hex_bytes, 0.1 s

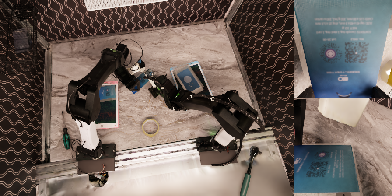R 8 842 364, -49 59 65, 75 -10 66, 0. L -83 840 338, 40 89 -22, 58 -43 -69, 75. Camera 918, -1 95 31, 100 2 0

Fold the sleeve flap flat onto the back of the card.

7C381874A8007F07FDFFF800800800800800800546
